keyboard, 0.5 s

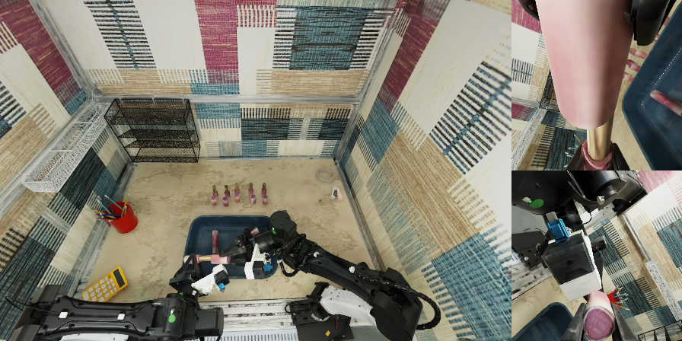R -75 643 233, -94 4 -34, -23 -81 54, 24. L -172 687 242, -2 19 98, 37 91 -17, 24. Camera 911, 1 75 66, 100 -2 0

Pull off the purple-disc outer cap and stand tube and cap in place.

R> d13 r4 w6 x24 L> a13 f5 w1 x24
